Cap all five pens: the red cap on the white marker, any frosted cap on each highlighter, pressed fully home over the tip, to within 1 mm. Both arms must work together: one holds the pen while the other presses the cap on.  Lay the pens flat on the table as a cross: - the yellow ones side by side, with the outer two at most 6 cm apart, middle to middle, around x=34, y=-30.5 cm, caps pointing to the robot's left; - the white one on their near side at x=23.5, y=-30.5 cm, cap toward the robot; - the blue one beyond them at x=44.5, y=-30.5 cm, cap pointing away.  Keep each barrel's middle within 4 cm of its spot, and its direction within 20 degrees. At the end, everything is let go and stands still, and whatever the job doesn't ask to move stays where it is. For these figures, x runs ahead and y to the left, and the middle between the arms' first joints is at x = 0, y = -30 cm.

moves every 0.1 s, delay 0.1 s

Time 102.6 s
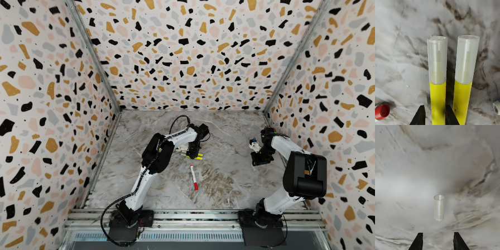C550 R602709351499600500598501519033 L511715368501600499521500598022

L487465504501519499500
L477471507501534498500
L461475512501551497500
L450478515501562497500
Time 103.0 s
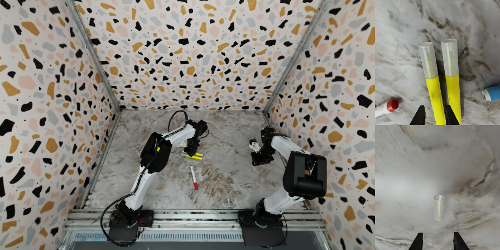C550 R602709351499600500598501519033 L507711370501600497537502593022

L441480517500571497500
L438482518500578497500
L437483518500582497504
L436484517500584497500
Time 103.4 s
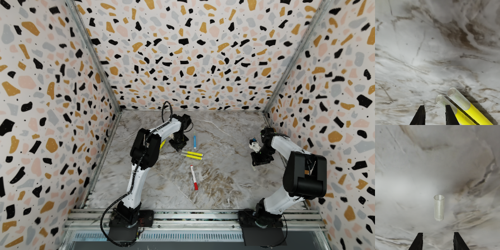C550 R602709351499600500598501519033 L485711378501600492587503549023

L438483518500580497508
L439483519501577498505
L448483517502564499506
L459484517503553500500
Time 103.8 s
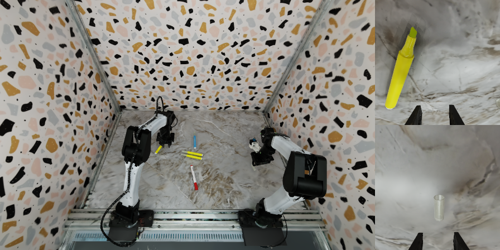C550 R602709351499600500598501519033 L465711384499599488599499485031

L478484513504536500500
L491485510504523500500
L499487507504513500500
L500487507504508500500
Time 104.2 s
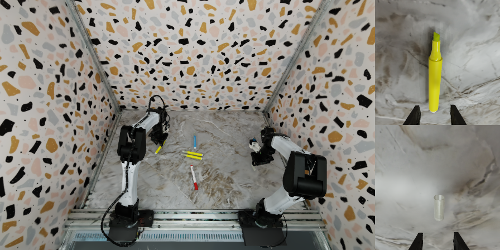C550 R602709351499600500598501519033 L459710386497599489591498459032

L501487507504505500500
L502487507504503501500
L502487507504502501500
L502487507504502501500
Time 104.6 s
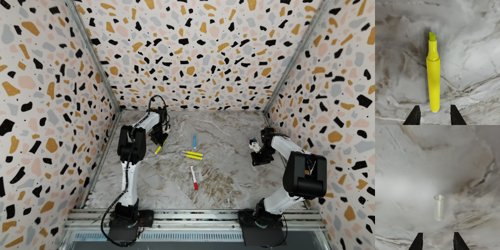C550 R602709351499600500598501519033 L459709386497599489590498457032

L501489506504502500500
L501492503
L501494501
L501494501
